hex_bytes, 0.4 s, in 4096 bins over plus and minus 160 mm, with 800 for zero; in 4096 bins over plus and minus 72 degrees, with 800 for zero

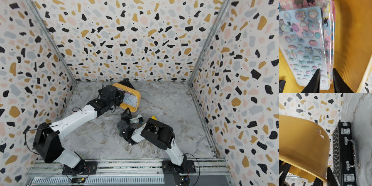R -74 748 464, 8 3 100, 1 100 -3, 6. L -103 640 523, 40 48 78, 23 -88 42, 24. Camera 880, 1 77 64, 100 -1 0

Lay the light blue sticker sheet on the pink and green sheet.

800800800800800800FFF80581588E800800800BA2
